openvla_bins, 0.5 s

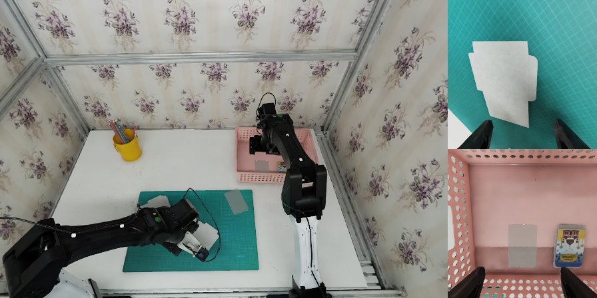R 162 13 994, 2 38 92, 100 3 -3, 78. L -124 294 845, 22 40 89, -58 78 -21, 61. Camera 881, 0 -64 -76

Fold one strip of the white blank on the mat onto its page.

102 154 98 114 106 100 230 130 138 118 164 148 113 141
